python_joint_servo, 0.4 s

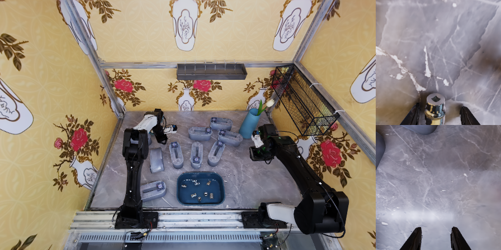R joints 3 73 60 -60 1 0, 266 -294 148, 30 0 -96, 3 -100 1, 34. L joints -7 138 113 -63 9 60, 467 222 15, 3 -15 -99, -92 -38 3, 45. Camera -135 48 886, 64 1 -76, 0 -100 -1
right.servo_j([0.045, 1.277, 1.047, -1.045, 0.009, 0.006])
right.gripper.move(0.034)
left.servo_j([-0.126, 2.407, 1.966, -1.091, 0.151, 1.049])
left.gripper.move(0.045)

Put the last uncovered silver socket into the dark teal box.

right.gripper.move(0.035)
left.servo_j([-0.128, 2.408, 1.940, -1.039, 0.152, 1.054])
left.gripper.move(0.000)
